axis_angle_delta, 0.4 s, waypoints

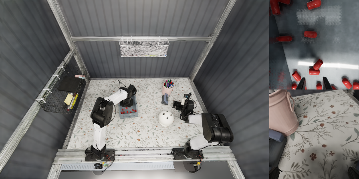R 384 -341 64, 86 -11 -50, -17 -98 -8, 99. L 371 132 44, 15 8 -99, 1 -100 -8, 28. Camera -139 62 887, 64 0 -77, -2 -100 -1

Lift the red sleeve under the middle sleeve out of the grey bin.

right position: 0.0 0.0 0.0
left position: -0.2 0.1 -0.6; rotation: 0.85 -0.43 -0.31 1.6; gripper: 2.8
